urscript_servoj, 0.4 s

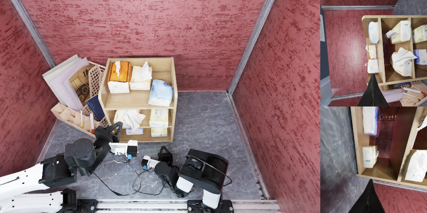R joints 63 101 13 66 54 -73, 260 -99 87, 97 13 -21, 20 4 98, 0. L joints -71 53 53 -8 -47 85, 213 67 374, 91 -40 -11, -9 6 -99, 0. Camera -139 -87 905, 64 1 -77, 1 -100 0
servoj([1.0994, 1.7548, 0.2296, 1.1510, 0.9367, -1.2704]) # right
rq_move(255) # right
servoj([-1.2375, 0.9248, 0.9224, -0.1401, -0.8240, 1.4814]) # left
rq_move(255) # left

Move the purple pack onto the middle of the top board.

servoj([1.1247, 1.4849, 0.1281, 0.9961, 0.8616, -1.2974]) # right
servoj([-1.2300, 0.8063, 0.6832, -0.0373, -0.8247, 1.4632]) # left
